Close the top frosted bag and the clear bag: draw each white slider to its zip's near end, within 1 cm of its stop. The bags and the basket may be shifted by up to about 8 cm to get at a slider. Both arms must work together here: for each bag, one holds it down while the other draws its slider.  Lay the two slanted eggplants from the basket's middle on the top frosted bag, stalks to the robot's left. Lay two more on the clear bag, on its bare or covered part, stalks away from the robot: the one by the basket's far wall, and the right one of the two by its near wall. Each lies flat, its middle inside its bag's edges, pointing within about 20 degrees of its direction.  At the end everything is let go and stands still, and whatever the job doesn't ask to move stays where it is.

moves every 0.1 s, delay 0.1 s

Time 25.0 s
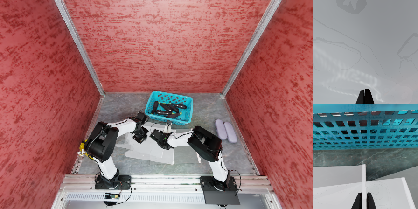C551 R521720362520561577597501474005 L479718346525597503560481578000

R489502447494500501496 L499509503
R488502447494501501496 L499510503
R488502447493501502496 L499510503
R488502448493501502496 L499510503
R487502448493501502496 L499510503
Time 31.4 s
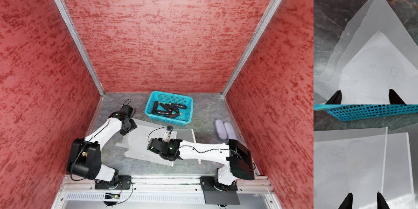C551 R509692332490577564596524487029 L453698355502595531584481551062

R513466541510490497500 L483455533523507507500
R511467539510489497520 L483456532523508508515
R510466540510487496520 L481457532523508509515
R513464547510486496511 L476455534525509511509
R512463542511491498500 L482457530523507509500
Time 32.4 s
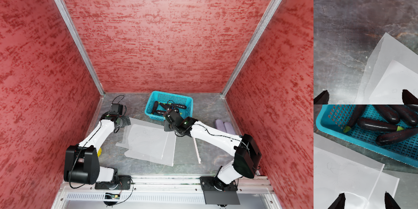C551 R520683359477579556597515518048 L437692363487587548594495534091

R510481545509488495500 L486454529523507509500
R513481553509487494500 L483454528523507509500
R514479546510492496500 L487455526522505507500
R513479544510490495500 L492456524520504505500
R512481544509489494500 L497458522519503503500
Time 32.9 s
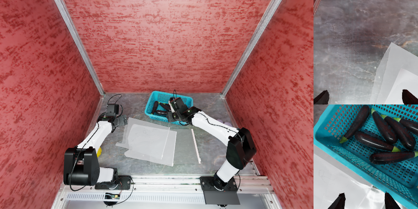C551 R524682373472580552594511534048 L431690366483582555596501528091

R514481552509487493500 L498459520518503502500
R517484543509492493500 L499460519518502501500
R518490540508491493500 L499460519518501501500
R517495540507489492500 L499464517516501500500
R517499548507487492500 L499473514512501500500
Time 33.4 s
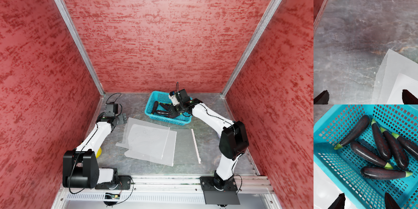C551 R527682386466581548587507549048 L431685368483577561597500526091

R518497540507492492500 L500483511508500500500
R519503535507491492500 L501490508504500500500
R516508533507490492500 L502493505
R516513539507488491500 L502496503
R516510533507492492500
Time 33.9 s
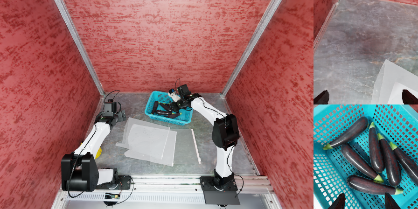C551 R530688398462582542578503563048 L430680371483572568597499526091

R519511533507493492500
R517509532507494493500
R515508536508494494500
R517510533507496494500
R516505525506498494500
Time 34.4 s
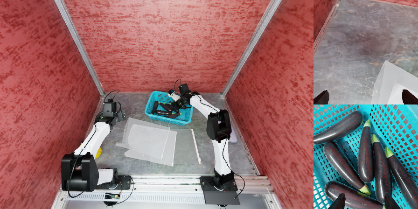C551 R533698407461584538569500572048 L430680371483571568597499526091

R514500523506500495500
R513497522507501495500 L500502499
R513497523507502496500
R515499521506504496500
R515498522506504496500
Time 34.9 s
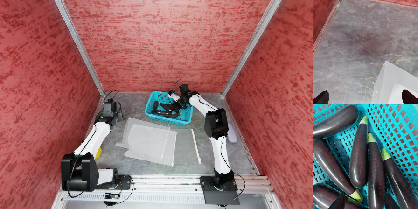C551 R534702411460584536565499576048 L430680371483571568597499526091

R514497522506504496500
R513495522507504496500
R513496521507504496500 L500502499
R513495518506505496500
R513493518506505496500
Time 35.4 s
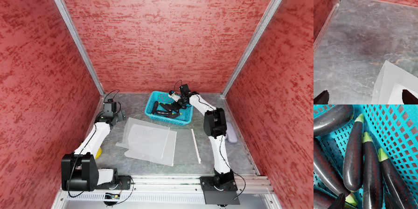C551 R535705413460585535565499576048 L430680371483572568596499526091

R512491518507505496500
R512490517507505496500
R512490516507505496500
R513490516507505496500
R512491516506504496500
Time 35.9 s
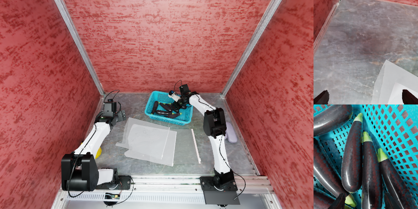C551 R536706414460585536565499576048 L430680371483572567596499526091

R510491513506504497500
R506495509504502498500
R503501502
R500502499
R500502498
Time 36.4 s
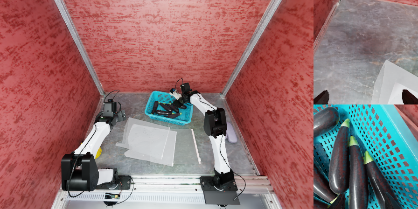C551 R538703418464583542568492573048 L430680371483572567596499526091

R499502498
R499502498
R499502498
R499502498
R499502498
R499502498
R499502498
R500509495497497499500
R500517492495495498500
R501527489492494498500
R501534488491495498500
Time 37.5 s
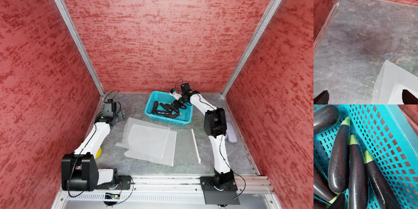C551 R538704418464584541566492575048 L430680371483572567596499526091

R502533489491496498500
R502527491492497499500
R502517493494498499500
R501513494495499500500
R501510496496499500500
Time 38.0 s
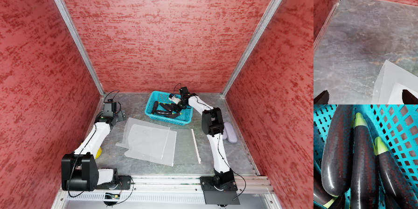C551 R539715415465588532563496578048 L430680371483572567596499526091

R501510497497500500500
R501512497496500500500
R501512497496500500500
R501513497496500500500
R501513496496500500500
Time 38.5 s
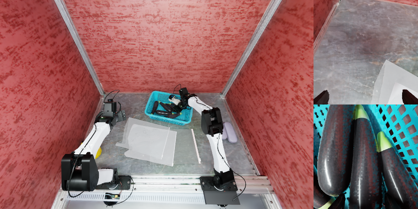C551 R539718414466589530563498578048 L430680371483572567596499526091

R499510497496500500500
R499507497497500500500
R499503498
R499501498
R499501498
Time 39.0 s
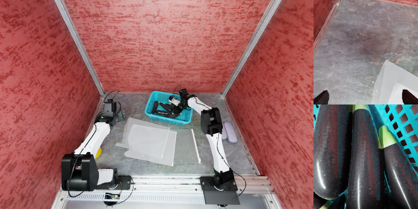C551 R540721414466590529563499578048 L430680371483572567596499526091

R499501498
R499501498
R499501498
R499501498
R499501498
hold
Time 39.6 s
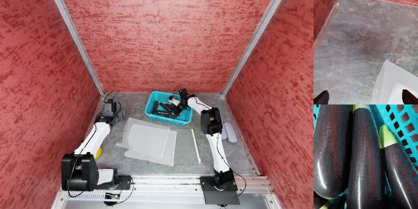C551 R540721413466590528563499578048 L430680371483572567596499526091

hold
hold
hold
R500501500500500501460
R500501500500500500460
R500501500500500500462
